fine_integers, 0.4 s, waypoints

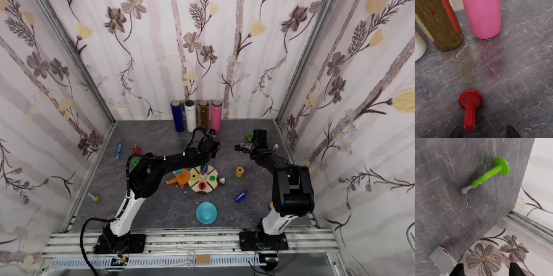R 443 -348 117, 73 -26 -64, 67 6 74, 36. L 472 -83 77, 81 -14 -56, -27 -95 -14, 36. Camera -141 -59 877, 64 -1 -77, -2 -100 0
44264,-34789,11681,16750,15873,4915,3640,47218,-8263,7721,27353,-4794,14658,3592

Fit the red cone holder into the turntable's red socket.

44259,-34789,11675,16729,15894,4924,3602,48561,-6772,4735,28212,-4798,14642,3648
